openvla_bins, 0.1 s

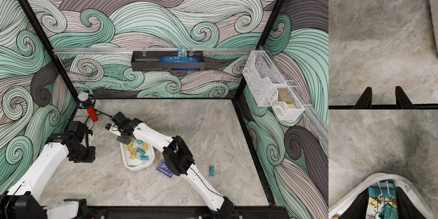R -227 153 965, -36 30 89, 32 -85 41, 37. L -357 235 811, 1 51 86, 100 0 -2, 36. Camera 893, 0 -66 -75

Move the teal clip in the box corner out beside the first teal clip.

128 128 128 128 128 128 102 128 128 128 128 128 128 98
